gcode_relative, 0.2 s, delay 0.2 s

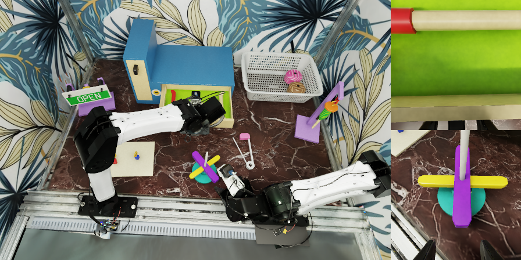R 70 -94 92, 57 51 -64, 67 -74 0, 43. L 291 11 122, 54 -1 -84, 1 -100 2, 37. Camera -173 6 848, 52 0 -86, 4 -100 2

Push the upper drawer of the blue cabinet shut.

T1 G91 G1 X0.2 Y0.2 Z0.8 A0.3 B0.2 C-0.1 S43.7
T2 G91 G1 X29.3 Y0.1 Z2.7 A-0.8 B-8.4 C0.5 S37.1
